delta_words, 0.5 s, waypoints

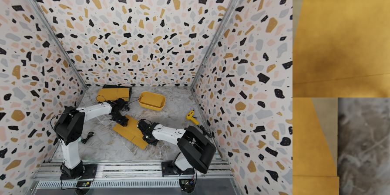R 44 779 235, 0 100 9, 86 5 -50, 0. L -181 773 372, 16 99 -1, 84 -14 -52, 81. Camera 791, 1 77 64, 100 -2 0

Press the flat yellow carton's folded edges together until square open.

R left 7 down 3 away 5 tipaway 2 cw 1 tipleft 1 L right 12 up 45 near 7 tipnear 6 cw 1 tipright 11 close 1
